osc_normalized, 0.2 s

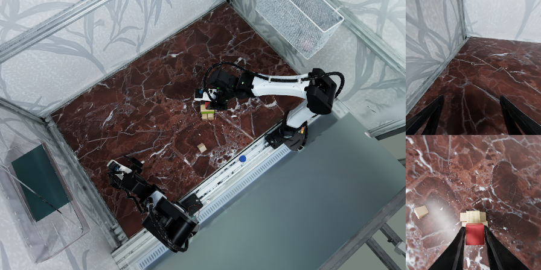R 295 -73 107, 32 44 -84, 81 -59 0, 29. L 312 395 70, 88 26 -40, 29 -96 0, 92. Camera -10 188 1064, 21 -16 -96, -60 -80 0

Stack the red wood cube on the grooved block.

[-0.001, -0.001, -0.028, 0.000, 0.000, 0.000, 0.62, 0.000, 0.000, 0.000, 0.000, 0.000, 0.000, -1.00]
